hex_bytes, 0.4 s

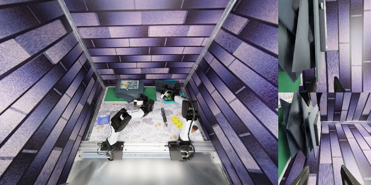R 190 677 590, -97 -1 24, 1 -100 0, 51. L 15 708 528, -37 5 93, 4 -100 7, 28. Camera 920, -1 78 63, 100 2 0

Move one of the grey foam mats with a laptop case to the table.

80080080080080080074D77C78F8117CC82A7CFB28
